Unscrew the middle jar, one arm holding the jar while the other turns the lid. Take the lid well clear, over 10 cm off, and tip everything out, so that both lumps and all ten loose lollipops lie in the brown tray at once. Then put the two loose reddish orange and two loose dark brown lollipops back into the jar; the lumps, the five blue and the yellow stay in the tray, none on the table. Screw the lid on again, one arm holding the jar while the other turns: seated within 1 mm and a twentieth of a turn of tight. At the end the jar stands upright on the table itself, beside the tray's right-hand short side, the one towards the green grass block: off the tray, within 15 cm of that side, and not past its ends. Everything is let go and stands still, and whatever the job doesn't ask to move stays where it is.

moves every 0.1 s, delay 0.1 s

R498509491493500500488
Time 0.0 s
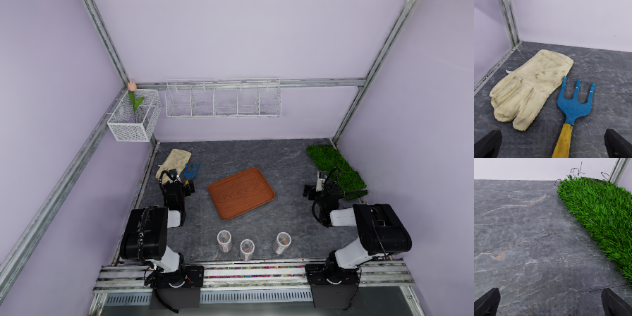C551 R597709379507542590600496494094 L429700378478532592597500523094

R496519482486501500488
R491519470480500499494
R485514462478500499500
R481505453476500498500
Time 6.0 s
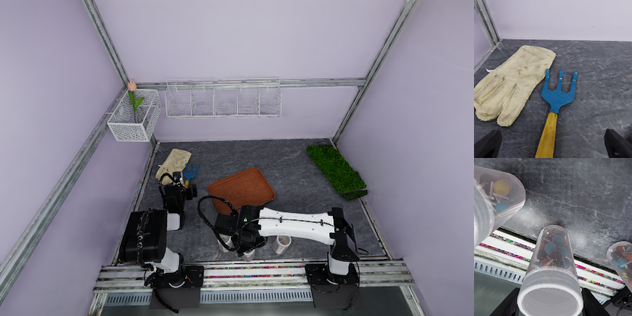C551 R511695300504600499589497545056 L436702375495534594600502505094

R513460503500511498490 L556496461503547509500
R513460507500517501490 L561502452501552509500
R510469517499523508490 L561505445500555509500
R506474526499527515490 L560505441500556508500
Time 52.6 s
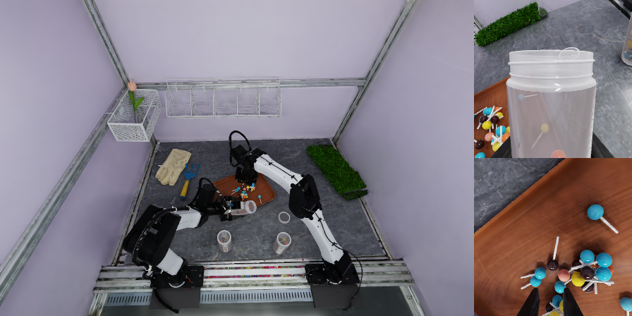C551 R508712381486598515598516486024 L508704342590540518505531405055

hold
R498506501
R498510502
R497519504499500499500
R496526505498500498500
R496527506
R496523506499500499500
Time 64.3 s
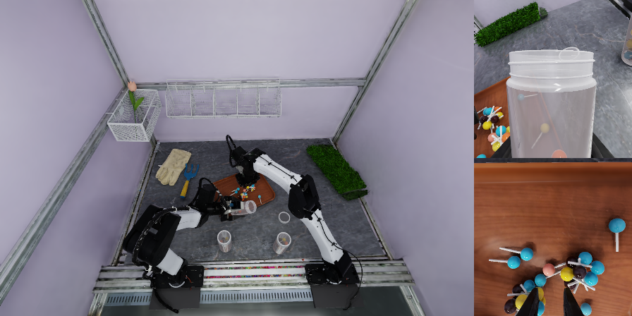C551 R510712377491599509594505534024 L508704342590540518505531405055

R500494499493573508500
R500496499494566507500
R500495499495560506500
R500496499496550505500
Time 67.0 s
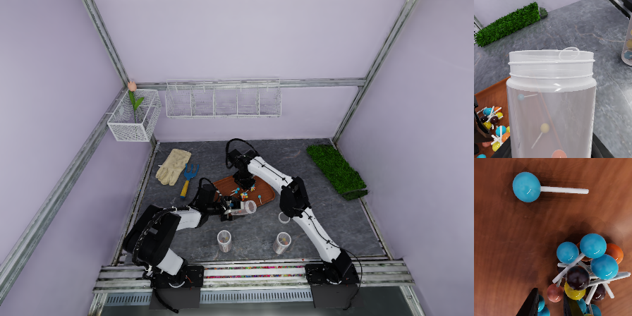C551 R507721379494600504572508431024 L508704342590540518505531405055

R501508498500500498500
R501507498
R500503499
R500503499
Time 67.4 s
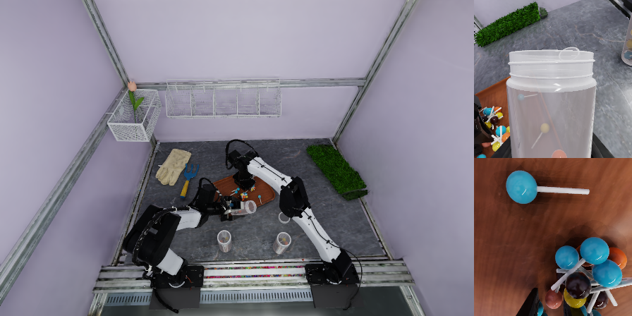C551 R507723379494600504572507431024 L508704342590540518505531405055

R501503499
R500503499
R501503499
R501503499
R501503500
R501503499
R501503499
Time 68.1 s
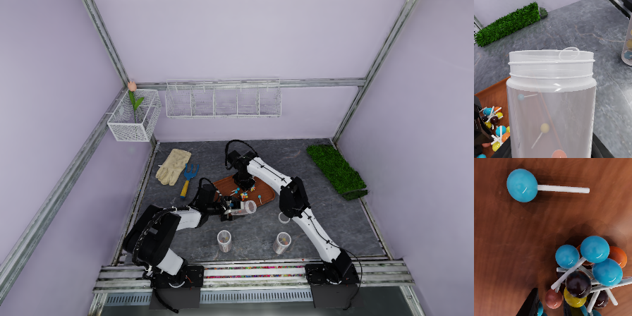C551 R507723378495600505572507431024 L508704342590540518505531405055

R501503499
R501503499
R502503499
R501502499
R501501499
R501501499500499500484
R501501500500500500484
R500501501500500500492
R498500502500499501495
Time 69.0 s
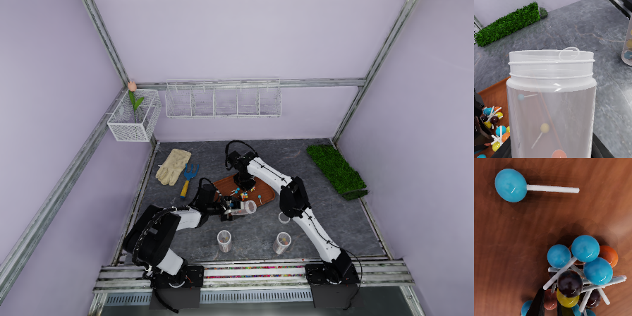C551 R508723378497600504572505431013 L508704342590540518505531405055

R498500502501499501495
R498500502501500501495
R498498496499500499504
R498496491497501498500
R497487487497500498500
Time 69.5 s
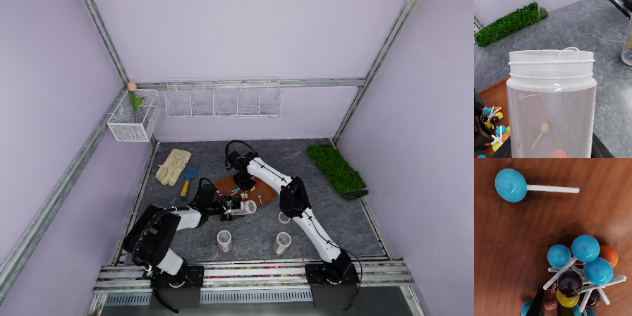C551 R508723378497600504572505431013 L508704342590540518505531405055

R498480484496500497500
R496466489500500501500
R493453496504501505500
R494440498509504512500
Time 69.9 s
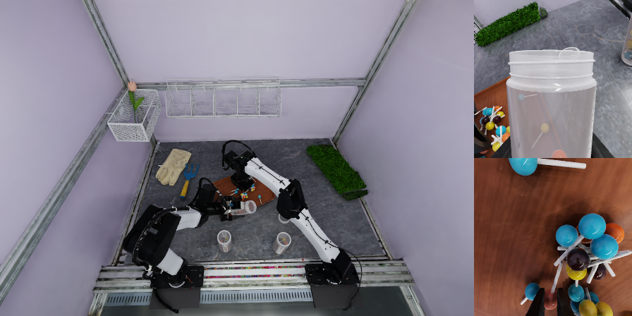C551 R505720376497600503573504432013 L508704342590540518505531405055

R492423500514506520500
R501408485518508527500
R504396478522510534500
R510402464521510534500
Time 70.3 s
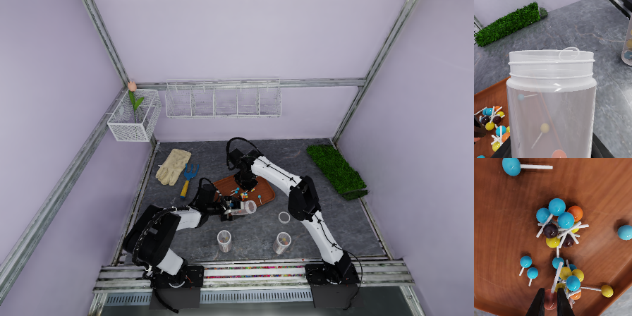C551 R508711372492599507570511429013 L508704342590540518505531405055

R511413459520511533500
R508434457517509529500
R508451455513509525500
R503462462512507522500
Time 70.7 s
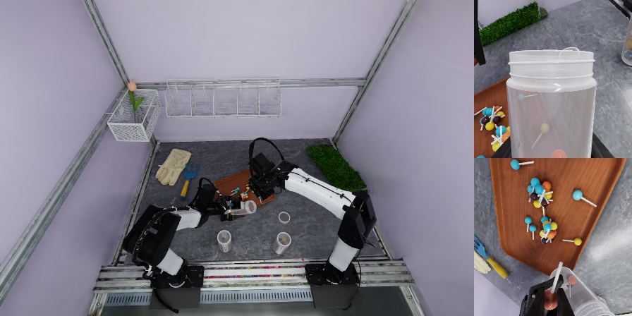C551 R518688353468591526555540427013 L508704342590540518505531405055

R501468467511506520500
R496475479511504517500
R492480486510503515500
R487489497508502512500
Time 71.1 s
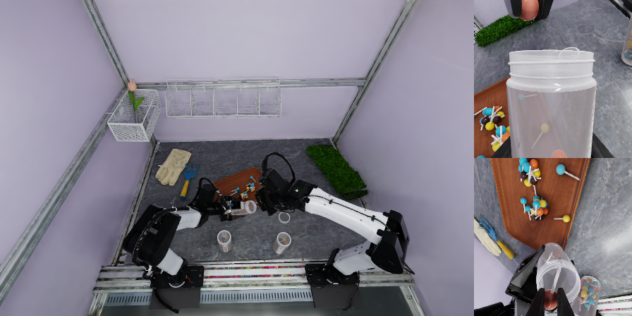C551 R520685340458584533547551428013 L508704342590540518505531405055

R484497501506501509500
R487498504504500506500
R491501504503500503500
R494498503502500503500
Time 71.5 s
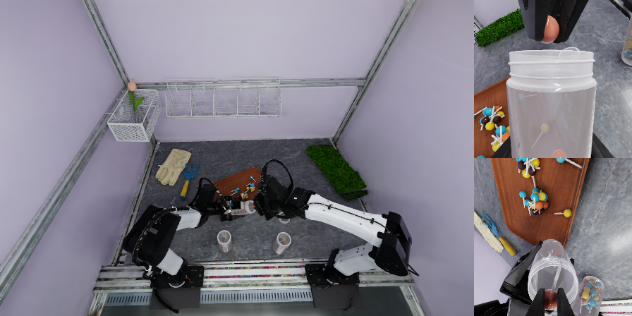C551 R517688339455582535545555429013 L508704342590540518505531405055

R496495502502500503500
R496490502503500504500
R496488502503500504500
R497489502503500504500
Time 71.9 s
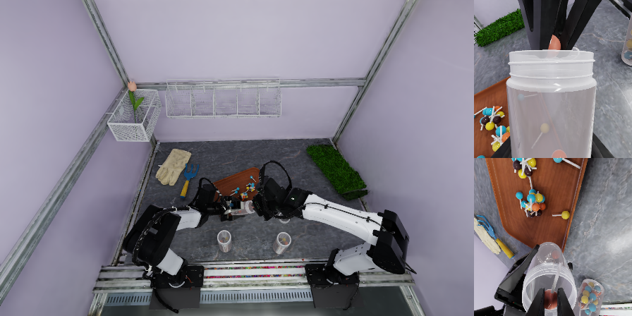C551 R517690339456583535545554429013 L508704342590540518505531405055

R497489502503500504500
R498489502502500503500
R498490501502500503500
R499491500
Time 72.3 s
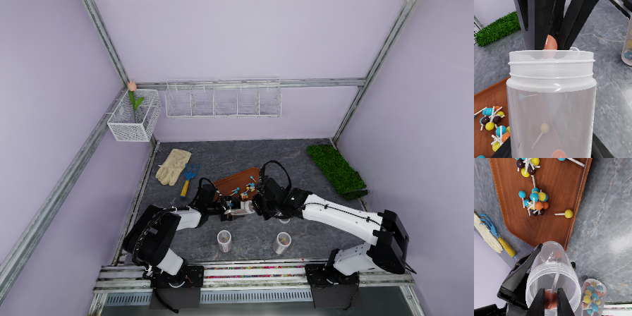C551 R516690339455582535545555429013 L508704342590540518505531405055

R499492500
R500493500
R500496501
R500499500
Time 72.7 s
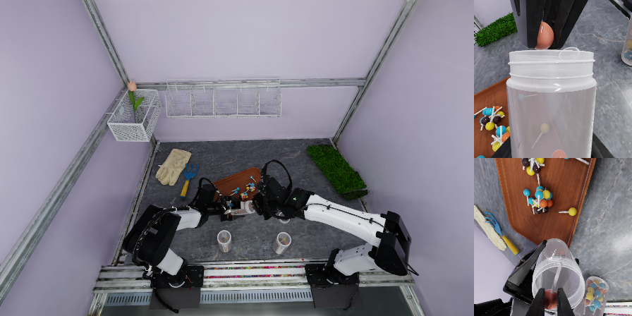C551 R516688339453580536544557430013 L508704342590540518505531405055

hold
hold
R500500500500500500514
R500500500500500500513
R500500500500500500509
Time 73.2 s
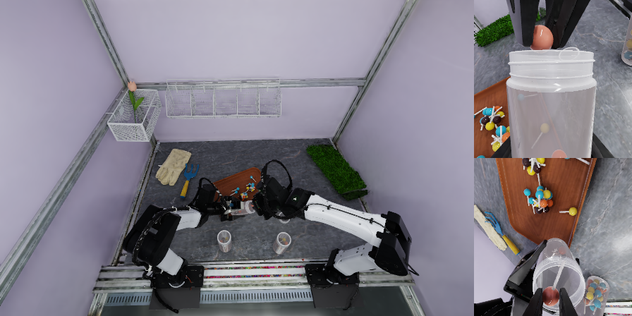C551 R516688339453580537543557430021 L508704342590540518505531405055

hold
hold
hold
R505499496499498498500
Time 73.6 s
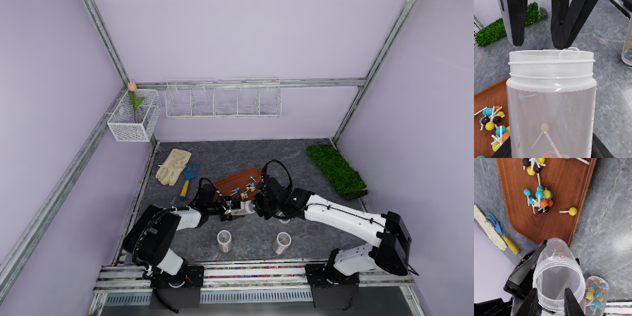C551 R516688339453580537543557430026 L508704342590540518505531405055

R510499491498497496500
R516495487499490493500
R521492484501483491500
R524495485504470487500
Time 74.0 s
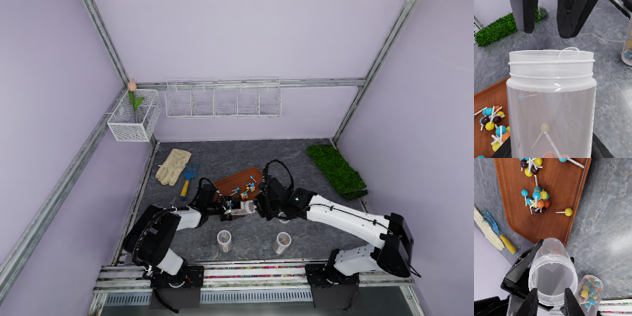C551 R518687337454582535547556432026 L508704342590540518505531405055

R526500487506461483500
R533508492509450478500
R537514493510442475500
R543521498512437472500
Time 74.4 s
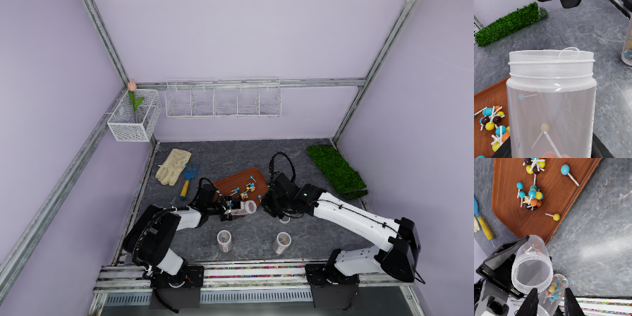C551 R525686336456585528570552451026 L508704342590540518505531405055

R546527502513434470500
R544537506512437469540
R543545508510442469540
R539548506507451472535
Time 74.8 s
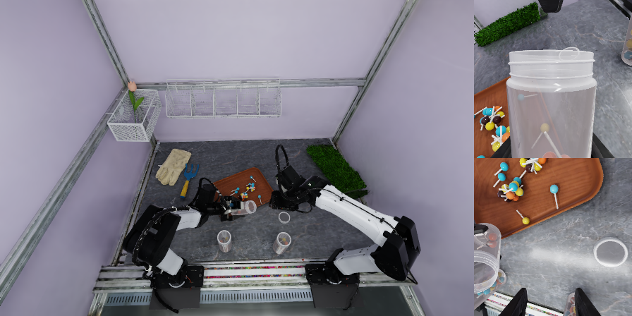C551 R540692340469593520595530510055 L508704342590540518505531405055

R539549503505459474515
R532542501503468480507
R526535501502475484500
R518527498499484489500
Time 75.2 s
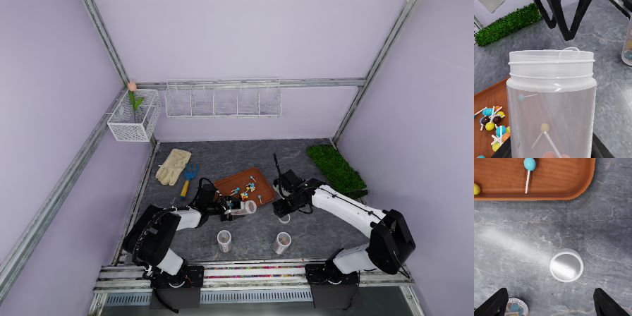C551 R551705341485597516588506546079 L508704342590540518505531405055

R514523495496492493500
R510517495495496495500
R507513495495498497500
R505511495496498498500
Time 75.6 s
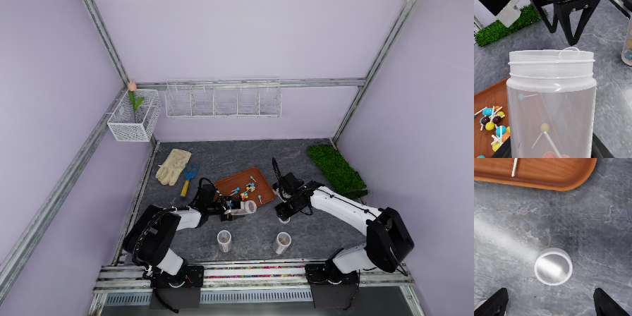C551 R554709341489598516584500554079 L508704342590540518505531405055

R504510495496499498500
R505510495496499498500
R505509495496499498500
R504508495496499498500
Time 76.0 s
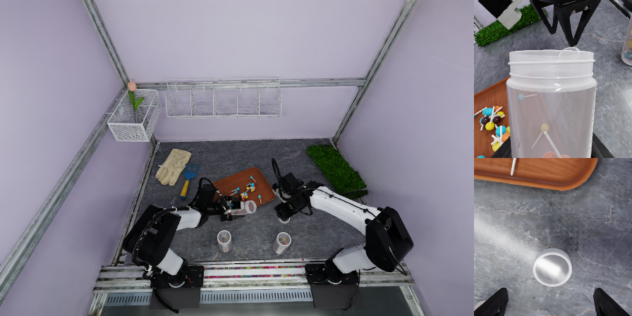C551 R555710341490598516584500554079 L508704342590540518505531405055

R503506496497500499500
R501503497
R501501497
R500500498
